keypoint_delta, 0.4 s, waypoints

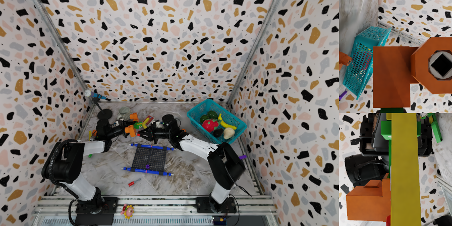R -148 656 408, -97 21 10, 16 91 -39, 14. L -203 715 517, 81 13 58, -15 -90 41, 16. Camera 889, 1 76 64, 100 -1 0

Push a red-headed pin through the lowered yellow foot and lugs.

R498504502503513495499487506 L499500501502514493498485506
